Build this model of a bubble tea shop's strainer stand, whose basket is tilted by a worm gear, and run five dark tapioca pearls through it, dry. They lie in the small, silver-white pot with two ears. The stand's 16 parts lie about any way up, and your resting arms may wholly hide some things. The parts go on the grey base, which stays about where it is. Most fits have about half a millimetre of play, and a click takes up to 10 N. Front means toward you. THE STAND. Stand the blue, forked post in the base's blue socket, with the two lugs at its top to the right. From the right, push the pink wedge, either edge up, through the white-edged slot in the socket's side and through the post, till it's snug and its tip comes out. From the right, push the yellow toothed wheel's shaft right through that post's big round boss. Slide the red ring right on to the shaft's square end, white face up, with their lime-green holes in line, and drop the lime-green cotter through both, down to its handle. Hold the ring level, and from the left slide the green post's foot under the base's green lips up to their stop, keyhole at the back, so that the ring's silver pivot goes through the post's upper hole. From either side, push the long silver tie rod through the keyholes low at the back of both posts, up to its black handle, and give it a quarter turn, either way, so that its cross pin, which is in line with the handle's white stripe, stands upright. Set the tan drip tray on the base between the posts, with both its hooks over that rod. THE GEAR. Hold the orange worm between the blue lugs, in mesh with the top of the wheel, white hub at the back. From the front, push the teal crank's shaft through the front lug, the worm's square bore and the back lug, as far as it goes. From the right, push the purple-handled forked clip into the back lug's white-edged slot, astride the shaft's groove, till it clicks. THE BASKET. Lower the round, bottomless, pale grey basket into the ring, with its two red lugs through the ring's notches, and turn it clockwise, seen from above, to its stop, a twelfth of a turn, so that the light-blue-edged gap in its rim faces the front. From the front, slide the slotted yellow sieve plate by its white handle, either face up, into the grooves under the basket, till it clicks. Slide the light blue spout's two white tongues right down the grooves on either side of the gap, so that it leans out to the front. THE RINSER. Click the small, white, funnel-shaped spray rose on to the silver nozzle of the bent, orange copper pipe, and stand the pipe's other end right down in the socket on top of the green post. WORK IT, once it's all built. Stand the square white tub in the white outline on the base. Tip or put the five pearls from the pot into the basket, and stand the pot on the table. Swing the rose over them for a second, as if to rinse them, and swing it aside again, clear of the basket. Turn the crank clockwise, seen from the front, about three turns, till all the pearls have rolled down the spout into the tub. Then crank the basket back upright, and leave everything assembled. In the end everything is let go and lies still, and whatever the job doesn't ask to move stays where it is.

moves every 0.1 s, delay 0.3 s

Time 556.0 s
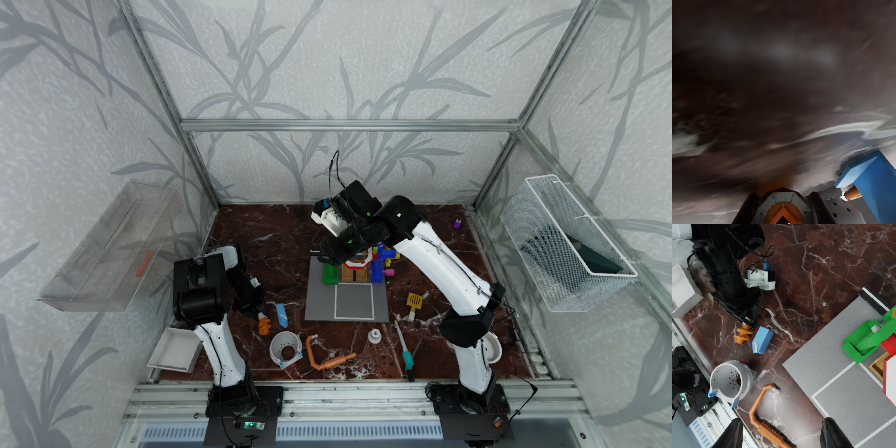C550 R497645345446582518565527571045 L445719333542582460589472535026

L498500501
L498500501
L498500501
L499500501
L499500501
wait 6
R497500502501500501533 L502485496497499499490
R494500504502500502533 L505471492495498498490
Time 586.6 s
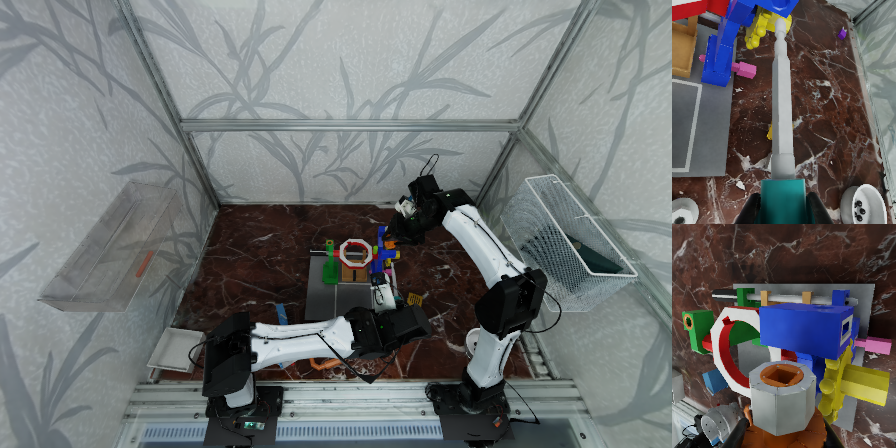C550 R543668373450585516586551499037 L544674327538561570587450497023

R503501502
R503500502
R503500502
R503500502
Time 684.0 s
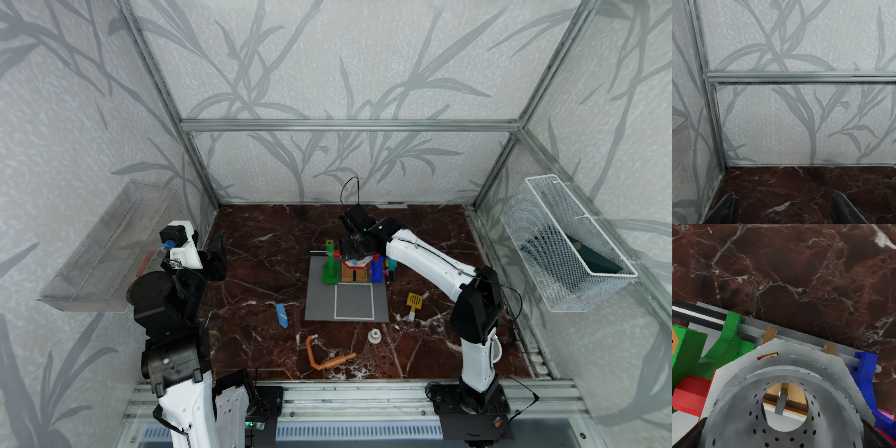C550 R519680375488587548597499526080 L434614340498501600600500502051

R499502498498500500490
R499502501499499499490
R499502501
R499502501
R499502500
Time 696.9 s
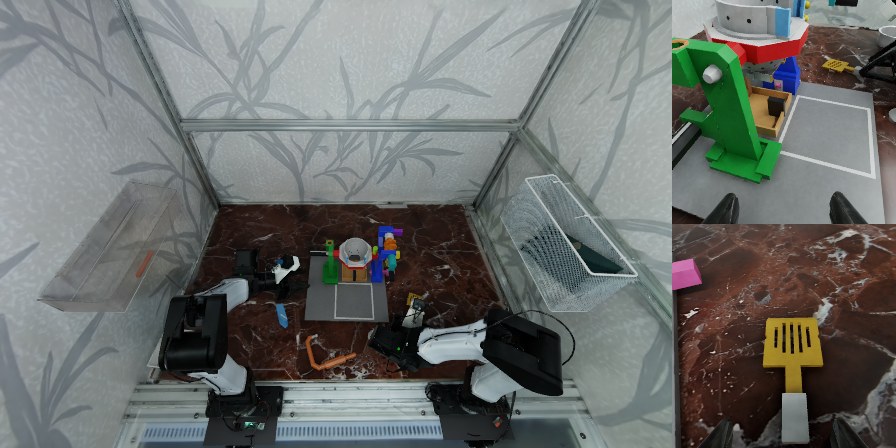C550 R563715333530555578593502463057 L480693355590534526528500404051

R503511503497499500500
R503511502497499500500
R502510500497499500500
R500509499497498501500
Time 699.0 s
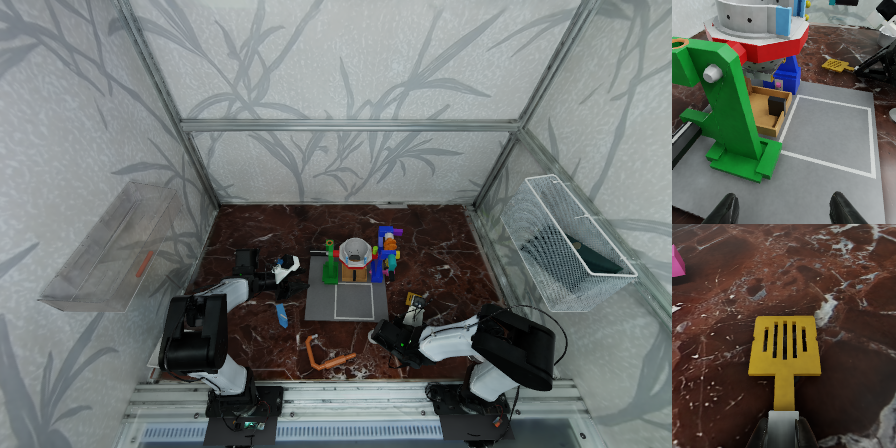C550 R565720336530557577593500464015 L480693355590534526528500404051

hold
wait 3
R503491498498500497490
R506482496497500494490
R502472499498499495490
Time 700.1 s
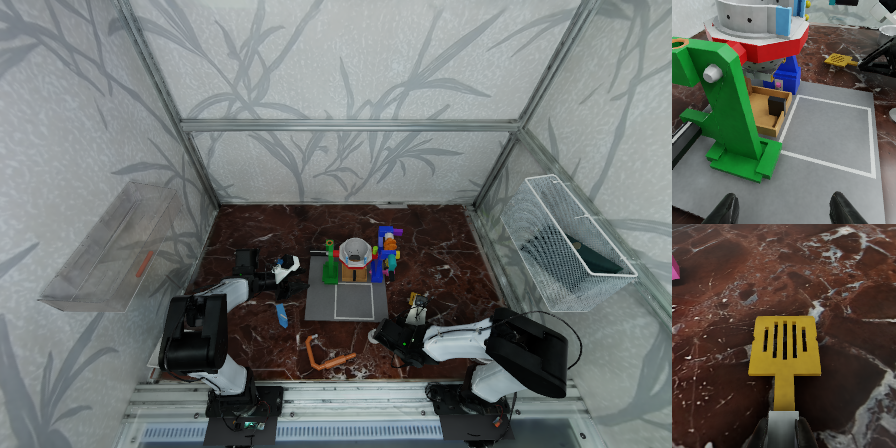C550 R566717335531558575593496464015 L480693355590534526528500404051

R460472509505491498490
R461476509506492498490
R459478508507492498490
R457479508507492499490
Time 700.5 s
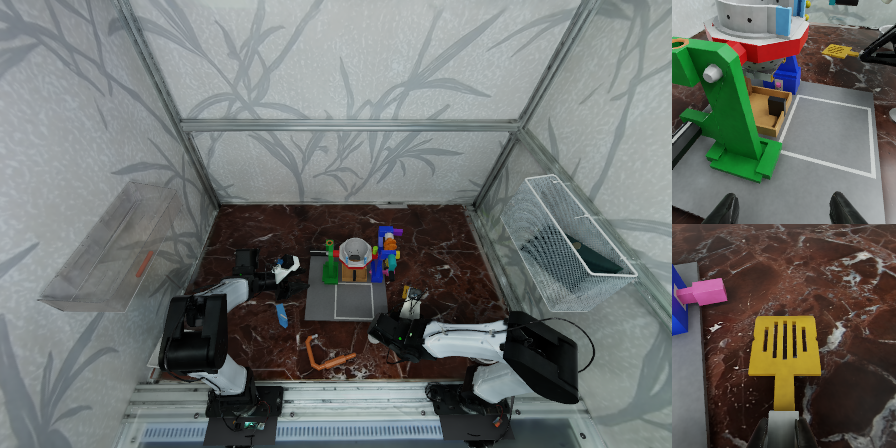C550 R560708336527558577595497469015 L480693355590534526528500404051

R453478508508492500490
R463480507508494501490
R461481505508494501490
R458481504507493501490
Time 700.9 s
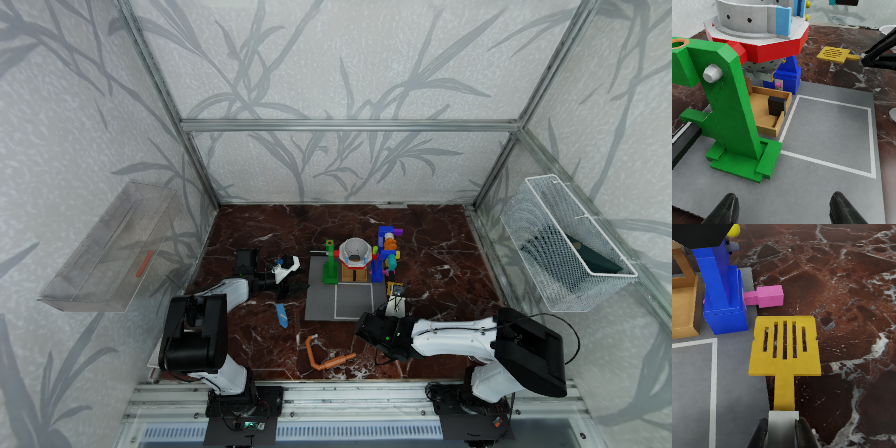C550 R548704338520556580598496478015 L480693355590534526528500404051

R449480503507491501490
R460481503507494502490
R463484504506494502490
R466486504506495502490
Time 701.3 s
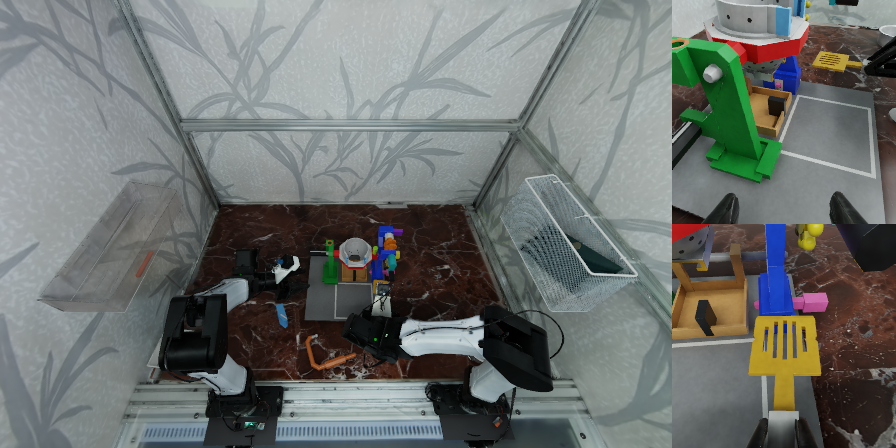C550 R537702338514554583599496486015 L480693355590534526528500404051

R463486504505495503490
R465486503505495504490
R472487507505496504490
R478490510504497504490
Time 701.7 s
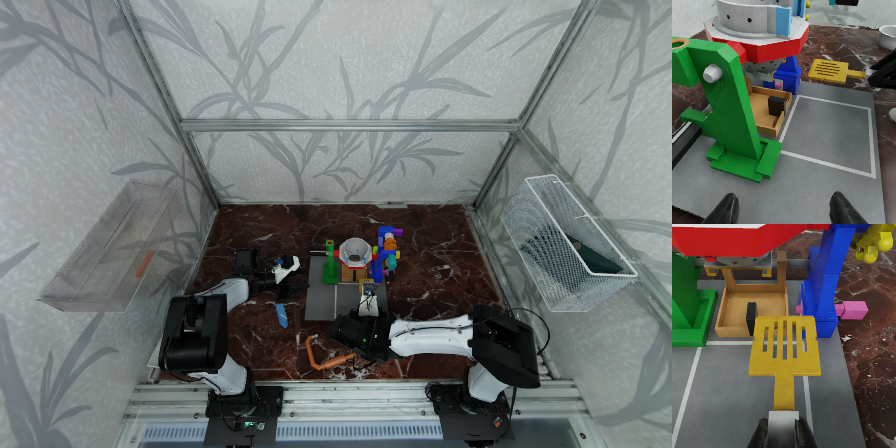C550 R526700338506553584600496495015 L480693355590534526528500404051

R482491510503498503490
R485491510503499504490
R489490512503501504490
R491491512503501504490
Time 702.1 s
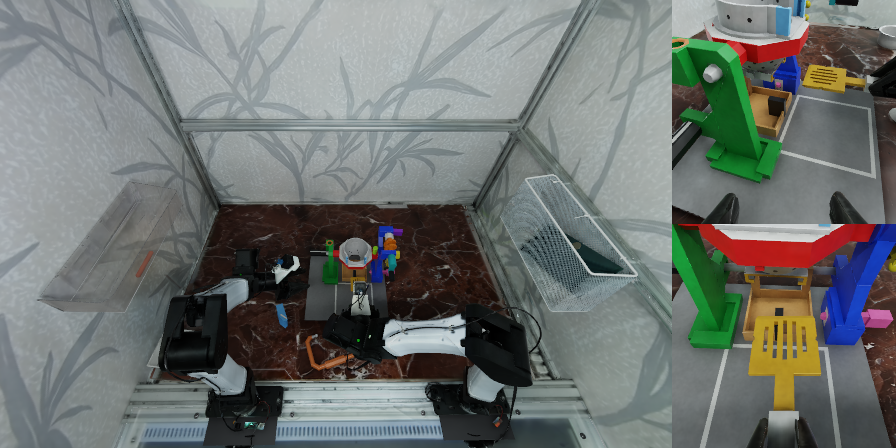C550 R520699339502552585600496499015 L480693355590534526528500404051

R491492512503501503490
R491492512503501503490
R491492512503501503490
R490491510503501504490
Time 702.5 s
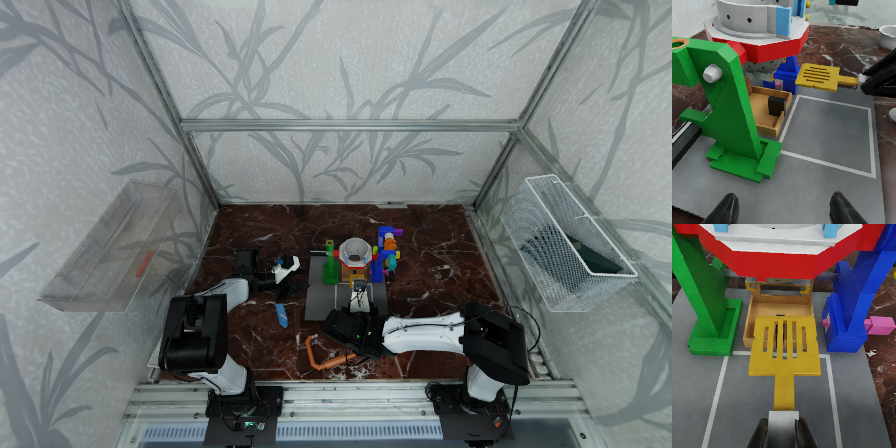C550 R520699341503551586600496499015 L480693355590534526528500404051

R489491507503500505490
R488491505503500505490
R488492504502500505490
R489492504502500504490
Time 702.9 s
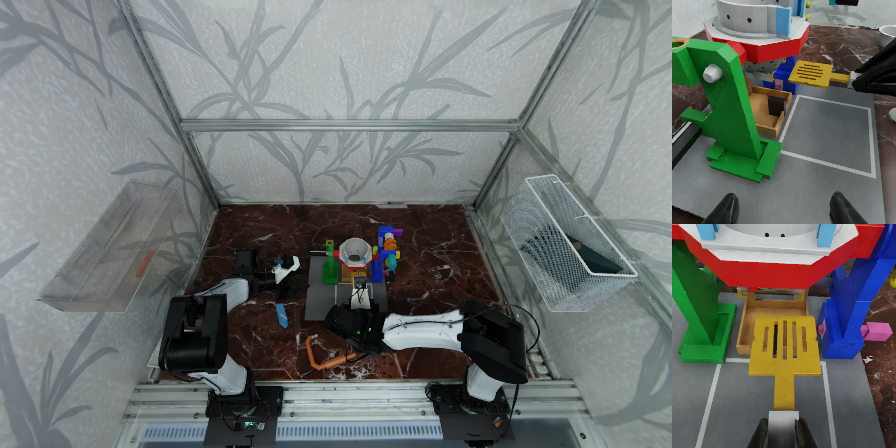C550 R521699344504551586600495498015 L480693355590534526528500404051

R489492504502500504490
R491493503502500504490
R494496502
R497498501
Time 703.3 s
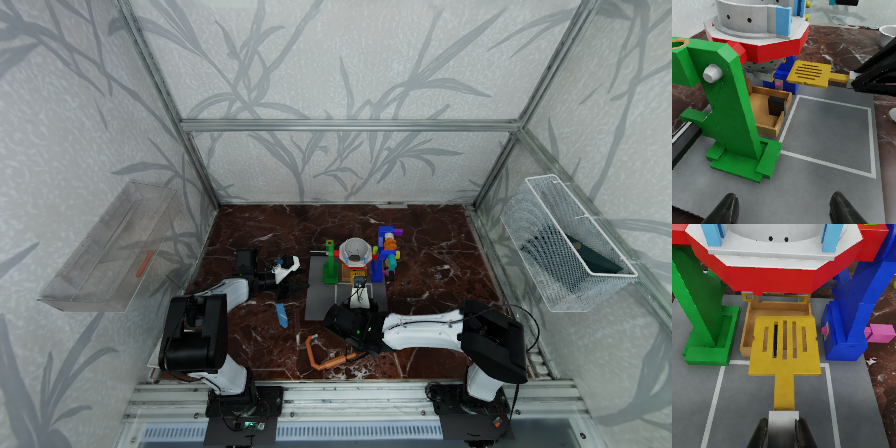C550 R520698344503551586600496498015 L480693355590534526528500404051

hold
hold
hold
hold
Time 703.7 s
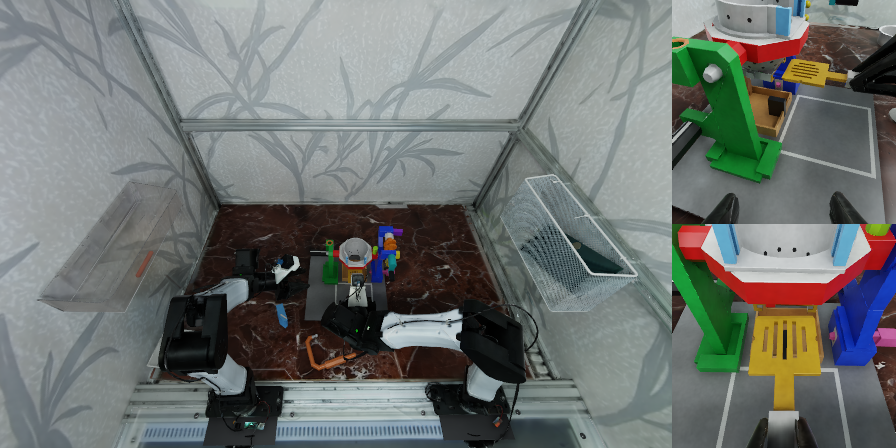C550 R518697345502550587600499498015 L480693355590534526528500404051

hold
R500501503502502500490
R499502505503503501490
R499503506503503501490
R501501505503503501490
R502498504503502501490
R502496503503502501490
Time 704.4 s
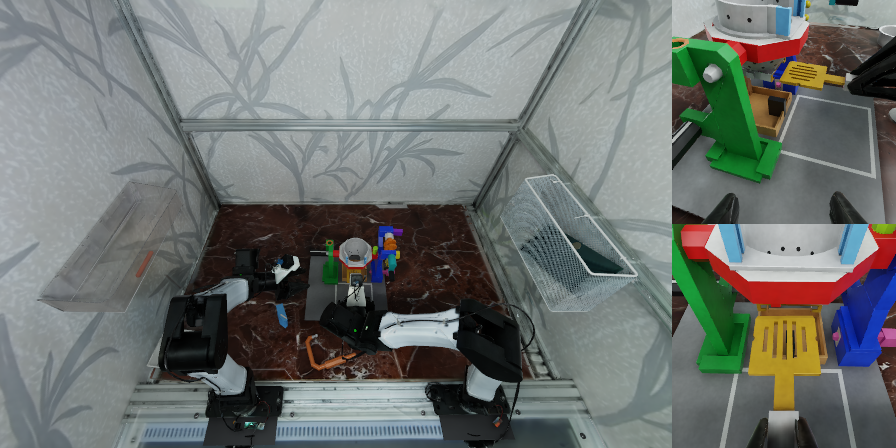C550 R517698345502549587600499498015 L480693355590534526528500404051

R503497503
R504498502
R504498502
R504499501
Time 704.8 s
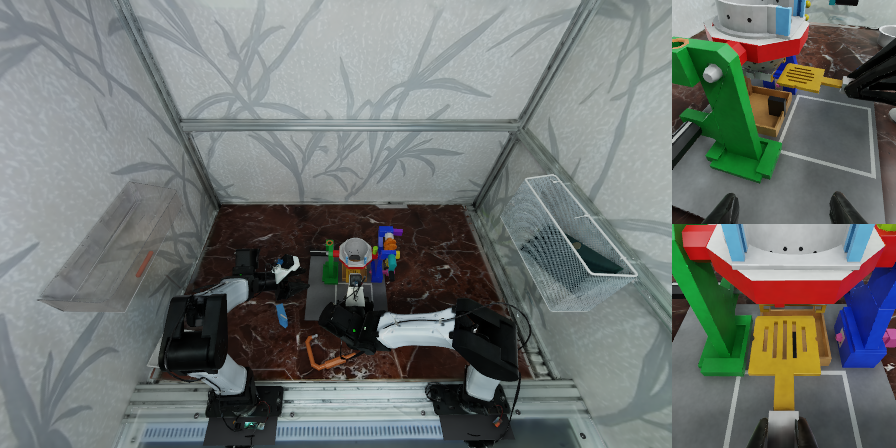C550 R517698346502548588600501497015 L480693355590534526528500404051

R503500501
R502501500
R502501500
R502501499
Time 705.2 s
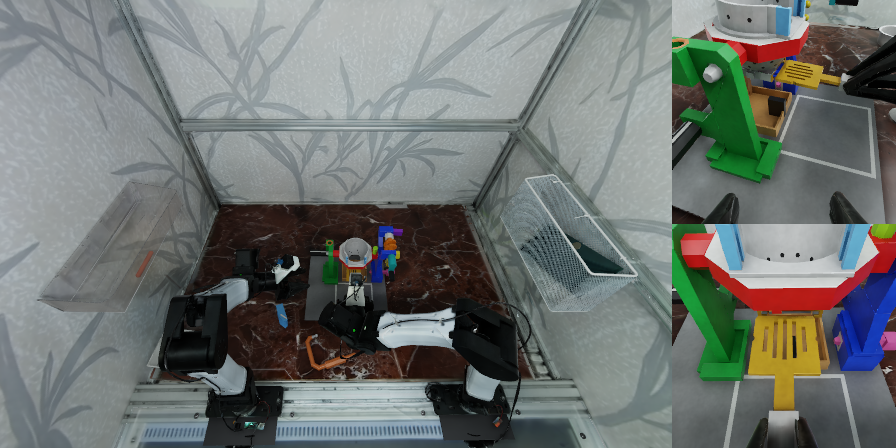C550 R517697346503547588600501496015 L480693355590534526528500404051

R501502499
R501502499
R501502499
R501502499
R501502499
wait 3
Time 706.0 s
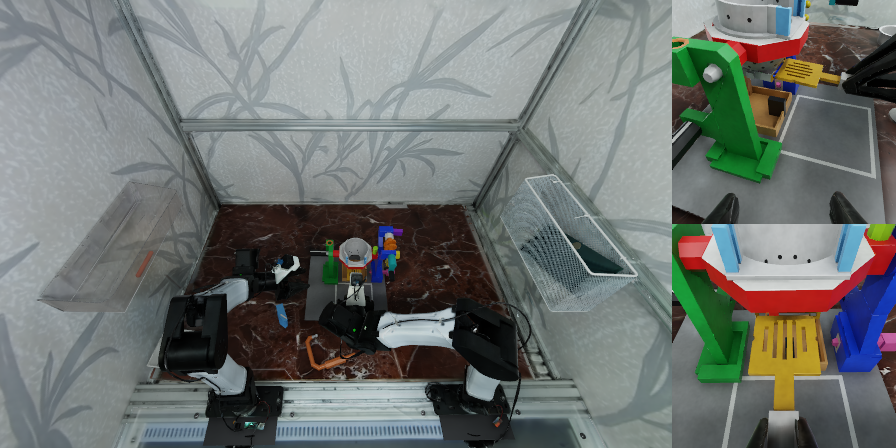C550 R517697347503547588600501496015 L480693355590534526528500404051

hold
R500500501
R500500502
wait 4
R500501502
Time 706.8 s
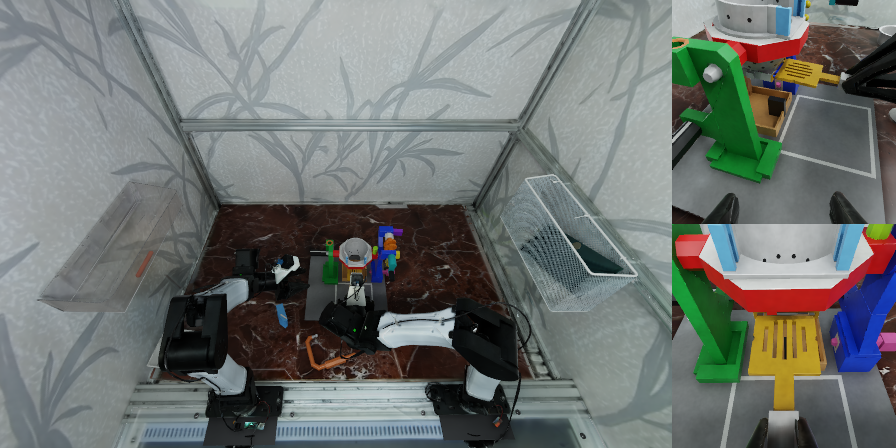C550 R518697347504546588600501496015 L480693355590534526528500404051

R500500502
hold
R499501501
hold
R499501501
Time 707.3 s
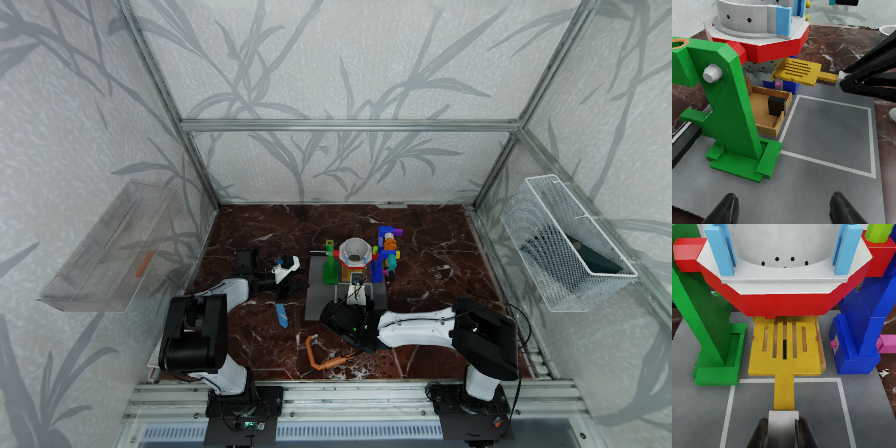C550 R518697347504546589600500495015 L480693355590534526528500404051

hold
hold
hold
hold
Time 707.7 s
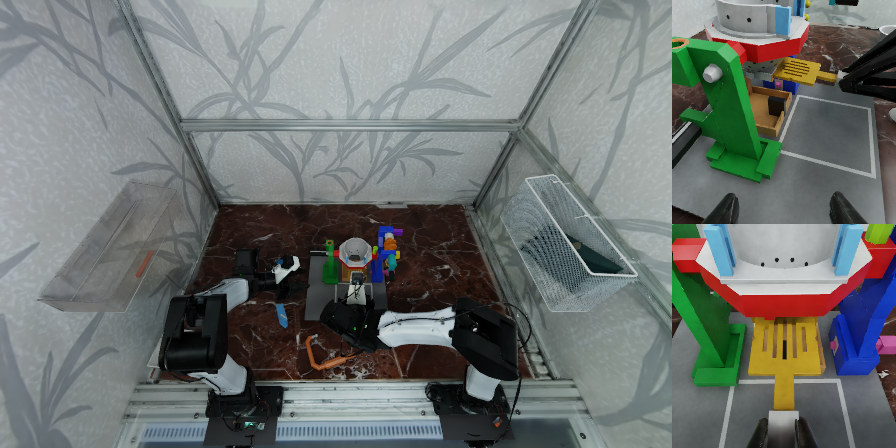C550 R518697348504546589600500495015 L480693355590534526528500404051

R498501503
R498500506
R498500507
R498499508
R499499508
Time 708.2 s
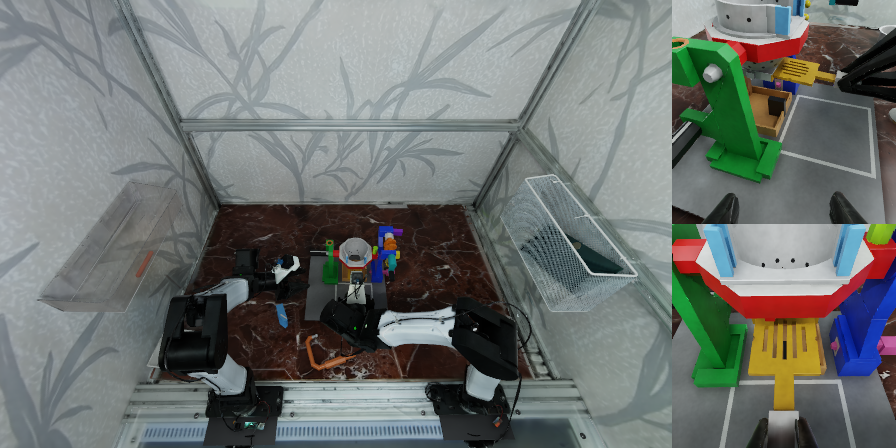C550 R518697348504546589600500496015 L480693355590534526528500404051

R499499507
R499499504
R499499502
hold
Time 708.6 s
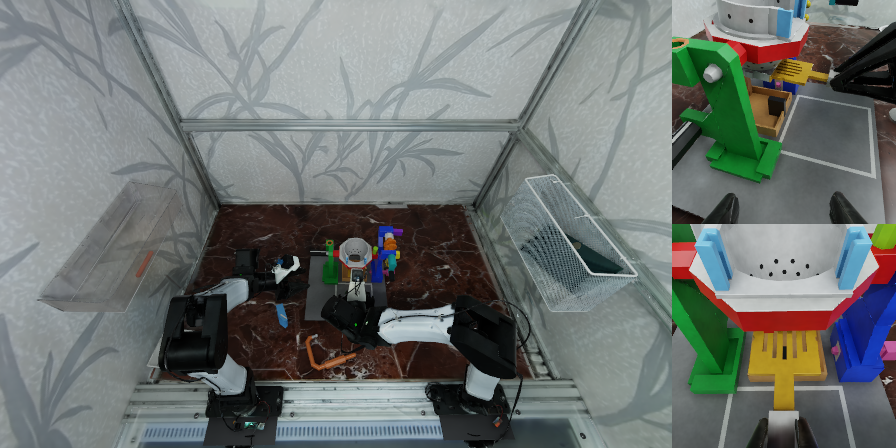C550 R518698350504547588600501496015 L480693355590534526528500404051

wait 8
R498499504
R498499506501499500490
R498499507
R498499507502499500490
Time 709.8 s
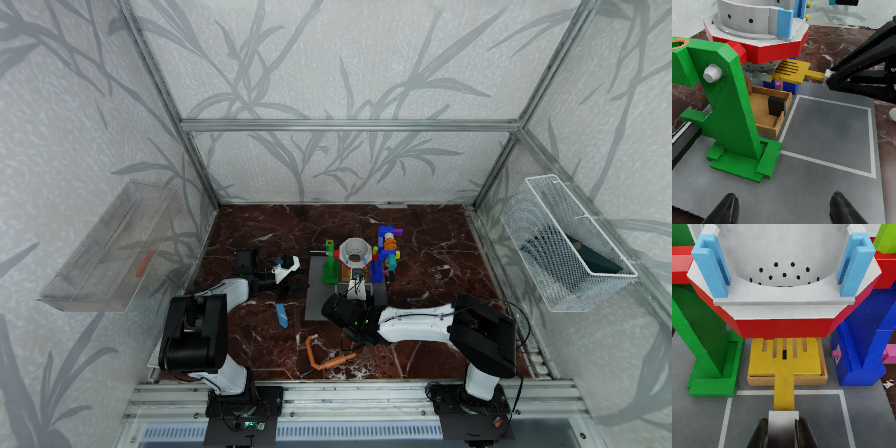C550 R518697351504547588600500496015 L480693355590534526528500404051

R499500509
R499499509
R500500500500500500490
hold
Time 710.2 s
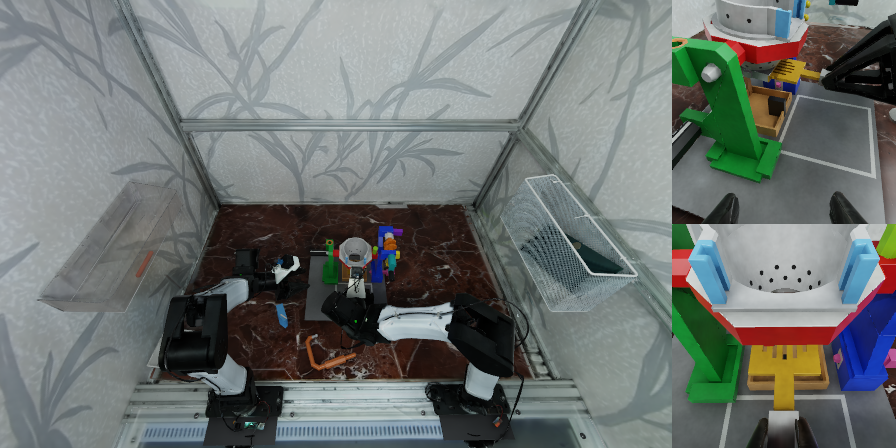C550 R518697352504546589600500496015 L480693355590534526528500404051

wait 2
R499500502504501502490
R498500503507501504490
R500499504507502504490
R501497505507502503490
R502496504504501501490
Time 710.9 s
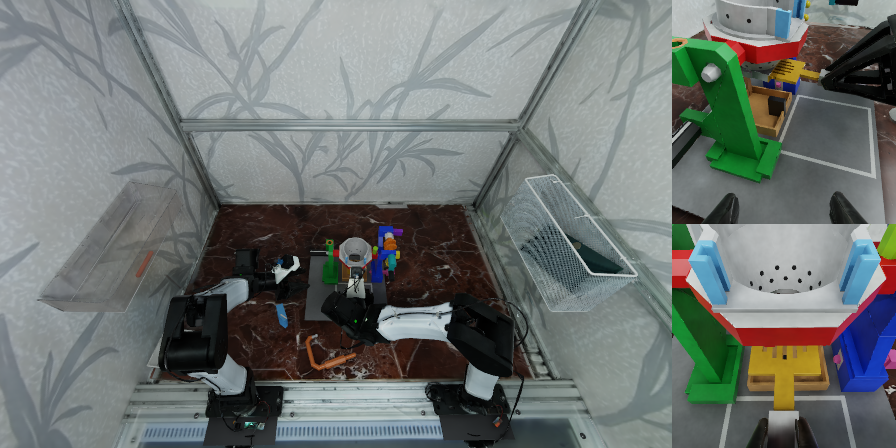C550 R518698353504545589600500496015 L480693355590534526528500404051

R502497503503501500490
R503498503
R503498503502501500490
R502498505
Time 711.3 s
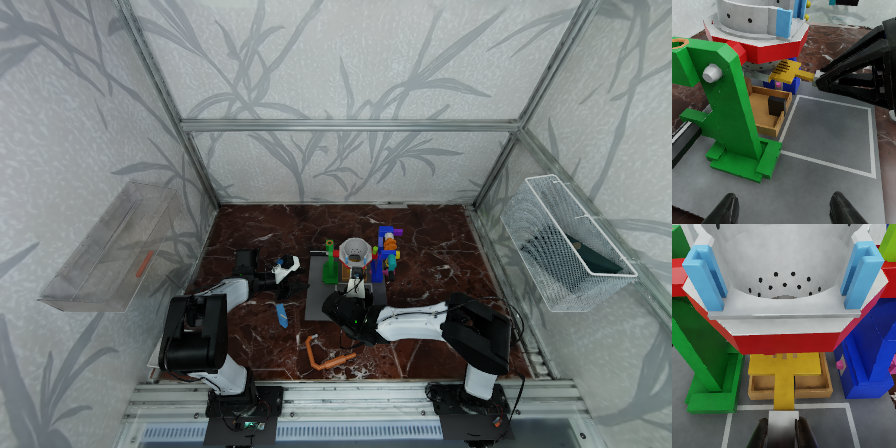C550 R518698354504542590600502495015 L480693355590534526528500404051

R502497506
R502497508
R502497509
R502496511
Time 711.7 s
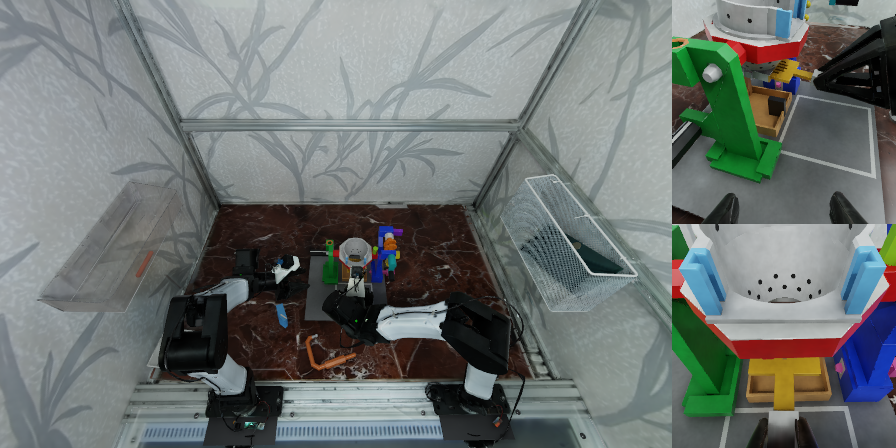C550 R518698355504542591600501495015 L480693355590534526528500404051

R502496511
R502496512
R502496511
R502496511
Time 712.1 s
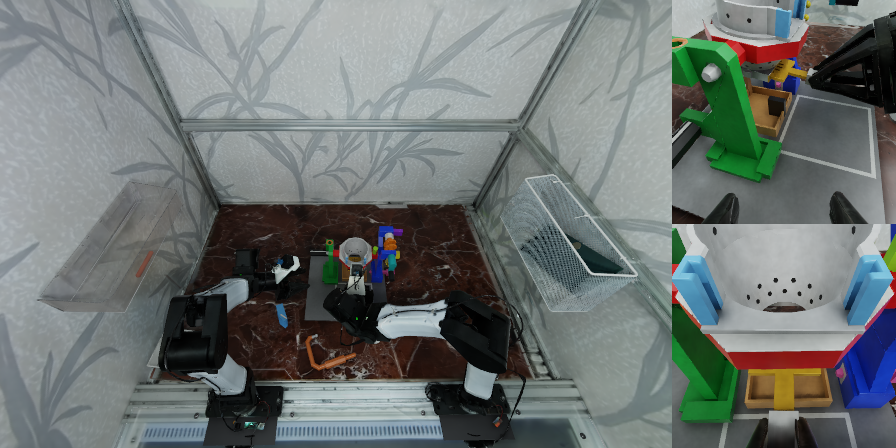C550 R518698357504542591600501495015 L480693355590534526528500404051

R502496511
R502496511
R502496511
R500498507502500500490
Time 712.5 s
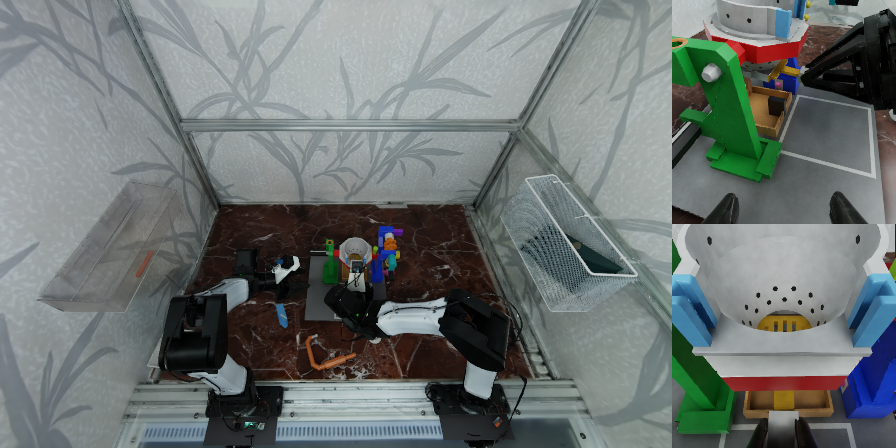C550 R518698359504542591600501495015 L480693355590534526528500404051

R499500503501500500490
R499500503
R500500503
R500500503
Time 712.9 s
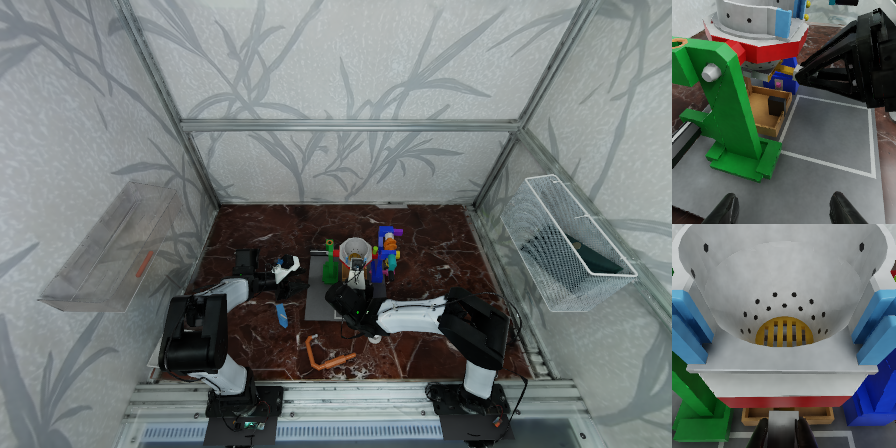C550 R518697360504542591600500495015 L480693355590534526528500404051

R500500503
R499500503
R500500503
R500500503
R500500503
R499500503501500500535 L500500500500500500512
R500500503501500500535 L500500500500500500512
R500500503501500500526 L500500500500500500506
R498498501
R497498499
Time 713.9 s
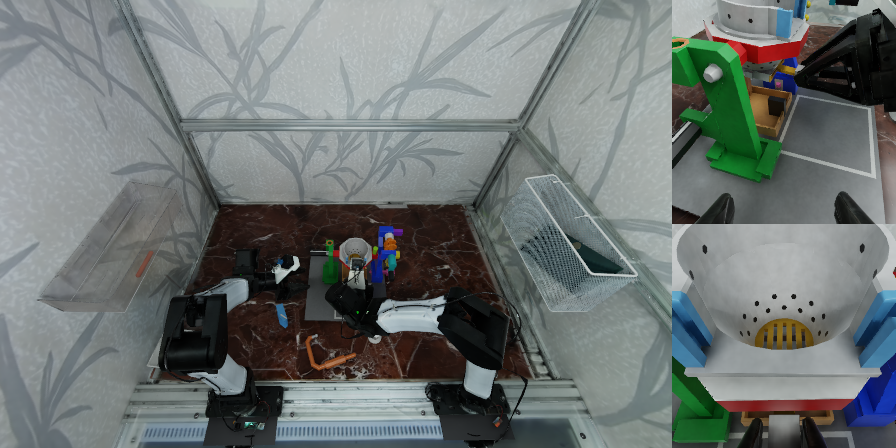C550 R519698361505542591600500495036 L480693355590534526528500404059

R498499498
R499499499
hold
hold
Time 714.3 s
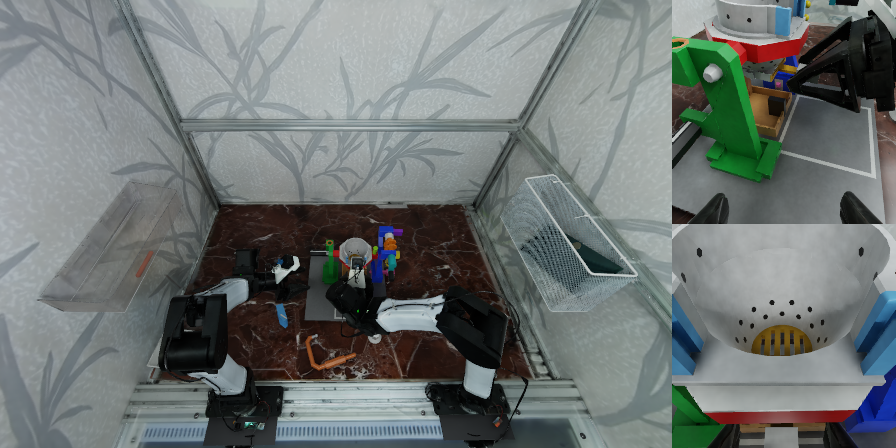C550 R519698362505541591600500495049 L480693355590534526528500404062

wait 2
R504497487499502499500 L499500499492497501500
R508493475498504497500 L497501499485494503500
R504490468496501497500 L496499499478491505500
R501483467495498498500 L496493500475489506500
R500476479492495496500 L495486499475487507500
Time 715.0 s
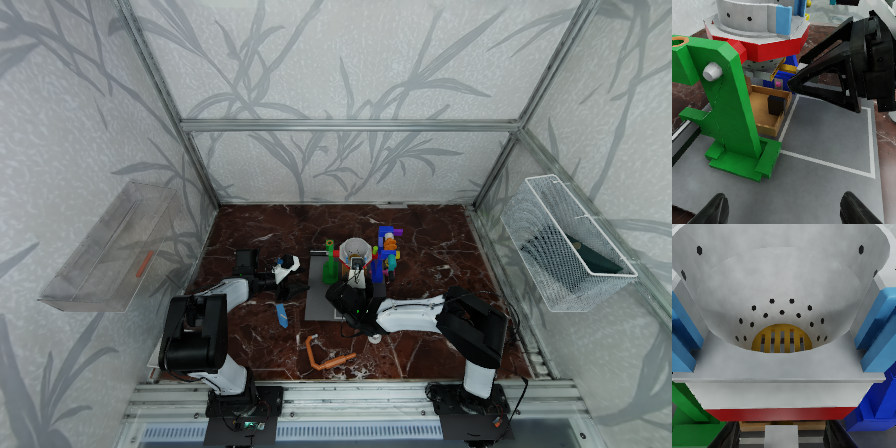C550 R519698361505542591600499495049 L479694355590535526529497404062

R501473488490493493500 L494484496474486507500
R500467496486489491500 L493483493473485507500
R501463498482485488500 L492483491472485508500
R505458501482483489500 L492484489474486508500
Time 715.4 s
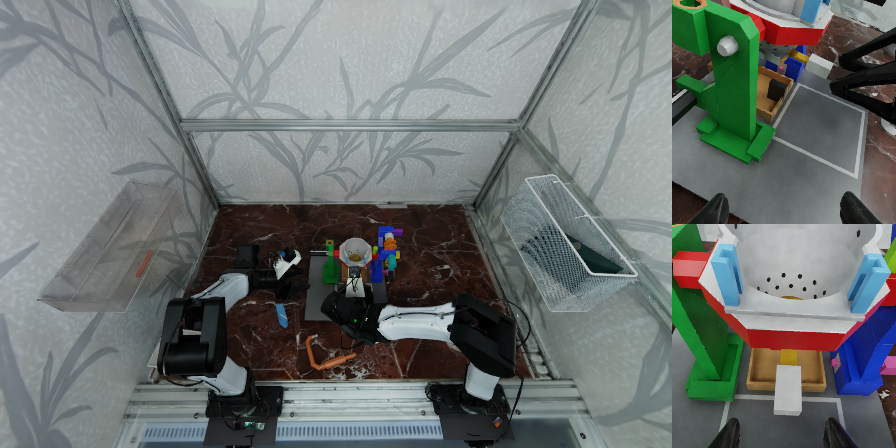C550 R517695352503547588600495499049 L479693355586545525538478410062

R508457501483482491500 L492484487476486507500
R510463498484482492500 L493486486479488507500
R511465494485481493500 L492485485479487507500
R512464493486480495500 L492484485479487508500
